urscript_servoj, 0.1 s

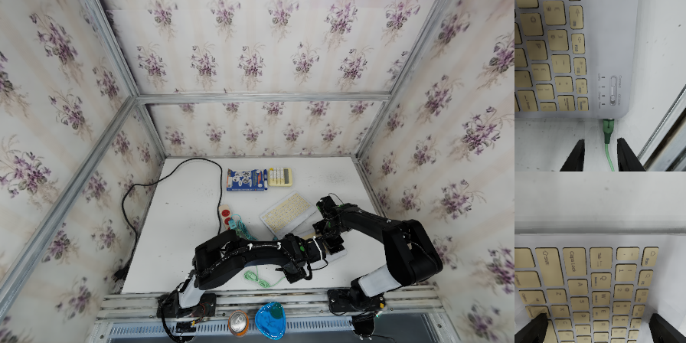R joints 16 89 44 -47 0 86, 217 -238 19, -1 1 -100, -94 -35 1, 90. L joints -75 116 82 -50 -1 -6, 103 -76 32, 5 -8 -100, -94 -35 -2, 26. Camera -131 71 892, 65 -3 -76, -3 -100 1
servoj([0.2871, 1.5600, 0.7761, -0.8118, -0.0052, 1.5043]) # right
rq_move(0) # right
servoj([-1.3073, 2.0269, 1.4254, -0.8724, -0.0238, -0.1021]) # left
rq_move(181) # left

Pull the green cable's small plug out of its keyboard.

servoj([0.2860, 1.5629, 0.7372, -0.7688, -0.0030, 1.5008]) # right
servoj([-1.3052, 2.0204, 1.4201, -0.8386, -0.0136, -0.1011]) # left
